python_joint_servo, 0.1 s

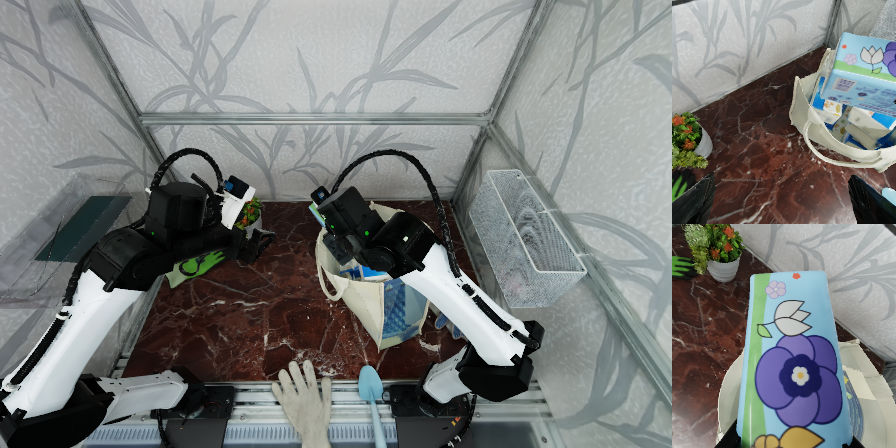R joints 52 85 110 -73 26 -1, 272 -79 389, 72 20 -66, 52 -79 33, 45. L joints -33 70 95 -58 3 1, 271 115 407, 67 -50 -55, -59 -80 0, 95. Camera -124 -60 881, 65 -1 -76, -1 -100 0
right.servo_j([0.911, 1.484, 1.924, -1.267, 0.457, -0.009])
right.gripper.move(0.045)
left.servo_j([-0.578, 1.227, 1.666, -1.012, 0.053, 0.015])
left.gripper.move(0.095)

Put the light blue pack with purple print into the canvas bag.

right.servo_j([0.869, 1.540, 1.979, -1.367, 0.483, 0.374])
right.gripper.move(0.037)
left.servo_j([-0.586, 1.204, 1.645, -0.968, 0.010, 0.002])
